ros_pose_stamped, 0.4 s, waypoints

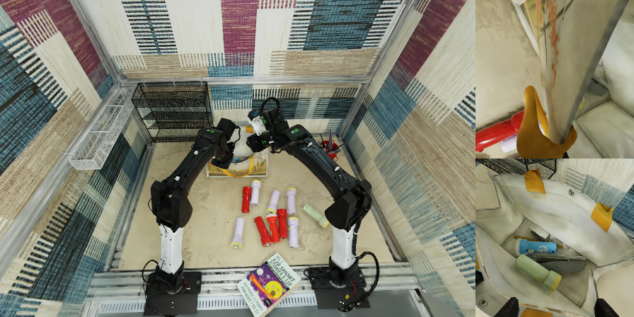R 461 -20 283, 62 39 -68, 54 -84 1, 60. L 421 97 195, 32 -15 -94, 85 -40 35, 4. Camera -117 58 880, 63 -1 -78, -3 -100 -2
right_pose: {position: {x: 0.4611, y: -0.0198, z: 0.2830}, orientation: {x: -0.878, y: -0.260, z: -0.387, w: 0.107}}
right_gripper: {position: 0.0599}
left_pose: {position: {x: 0.4212, y: 0.0969, z: 0.1952}, orientation: {x: 0.832, y: 0.526, z: 0.095, w: 0.152}}
left_gripper: {position: 0.0040}

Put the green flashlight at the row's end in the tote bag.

right_pose: {position: {x: 0.3520, y: -0.1712, z: 0.2309}, orientation: {x: -0.954, y: -0.190, z: -0.226, w: 0.045}}
right_gripper: {position: 0.0605}
left_pose: {position: {x: 0.4211, y: 0.0969, z: 0.1956}, orientation: {x: 0.831, y: 0.526, z: 0.094, w: 0.153}}
left_gripper: {position: 0.0000}
